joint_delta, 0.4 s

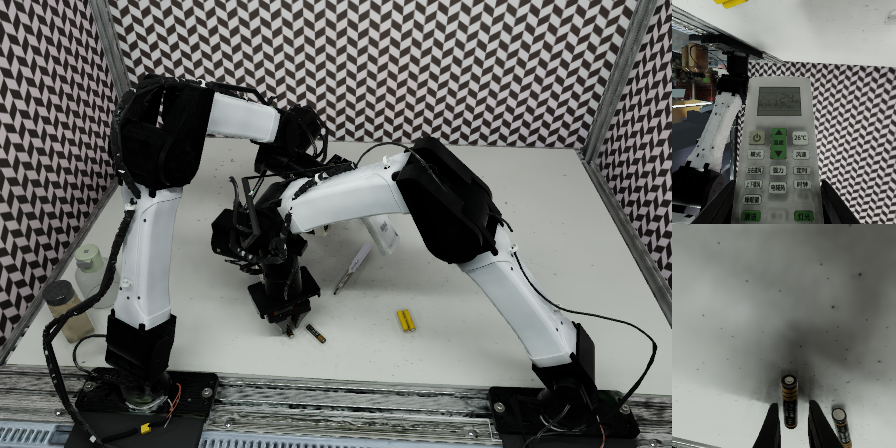R joints 71 132 104 -63 0 42, 135 110 18, -1 -2 -100, 50 -87 1, 17. L joints -25 114 81 -47 75 -107, 279 -9 168, -39 -88 -26, 92 -37 -10, 53. Camera -393 4 707, 75 4 -66, 5 -100 0

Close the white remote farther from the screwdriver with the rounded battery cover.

R503432461478500508499 L500500500500500500459
